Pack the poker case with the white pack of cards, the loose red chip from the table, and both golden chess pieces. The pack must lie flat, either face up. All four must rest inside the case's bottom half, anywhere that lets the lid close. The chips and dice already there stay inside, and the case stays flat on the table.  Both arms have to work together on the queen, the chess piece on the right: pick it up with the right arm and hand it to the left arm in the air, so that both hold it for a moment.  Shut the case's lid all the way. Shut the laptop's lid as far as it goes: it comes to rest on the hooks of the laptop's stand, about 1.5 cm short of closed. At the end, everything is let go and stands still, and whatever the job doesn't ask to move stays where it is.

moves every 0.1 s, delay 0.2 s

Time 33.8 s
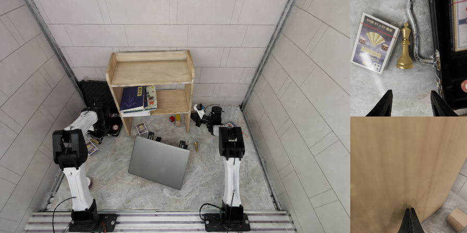C549 R521705427414516548549500587000 L388715388476597506530502595050

R442498457497476505500 L489490497502501506500
R442498457497475504500 L489490496502501506500
R442499457497475504500 L489488499503501506500
R443499458497476504500 L490488499502501506500
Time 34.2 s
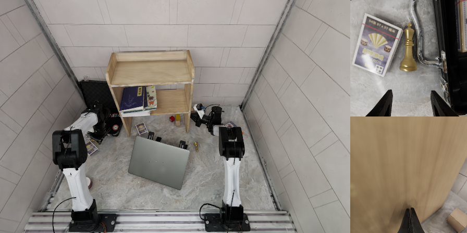C549 R521705427414516548549500587000 L387716387474596506532503595050

R444498458497476504500 L491488501502501505500
R445498459497477504500 L491487501502501505500
R445499459497477504500 L491487501502501505500
R446499459497477504500 L491487501502501505500
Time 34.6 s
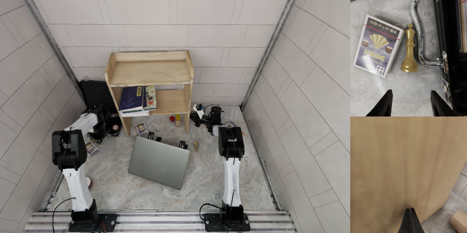C549 R520705426413516547548501588000 L387716386474596506532503595050

R447499459497477504500 L492489501502500504500
R447499460497477504500 L494492501502500503500
R447499460497477504500 L496496500
R447499460497477504500 L497499500
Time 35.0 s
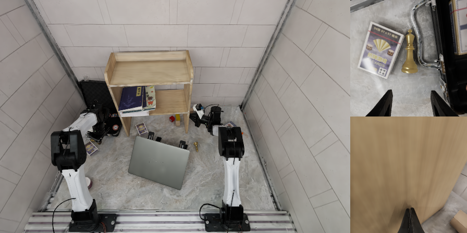C549 R520705426413516547547501588000 L386714386471595508533503594050

R447499460497477504500
R447499460497477504500 L499502499
R447499460497477504500
R447499460497477504500 L500502499
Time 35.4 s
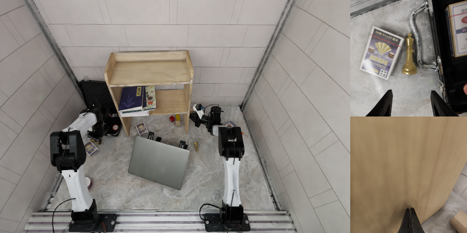C549 R520705426413516547547501588000 L385713387469595509533502594050

R447499460497477504500
R447499460497477504500
R447499460497477504500
R446499458497477504500 L497512501500500499495
R446499457497477504500 L493521501500500499495
R446499456497477504500 L491525501500500499494
R446499455497477504500 L492525503
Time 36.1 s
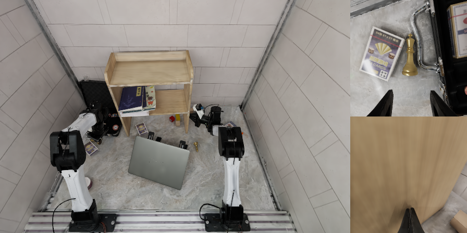C549 R520705426413516547547501588000 L384714386469595509532502595047

R446500454497477504500 L495525506
R447500454497477504500 L498524506
R447500455497478504500 L499526504
R448499455496478504500 L500526502497500499500
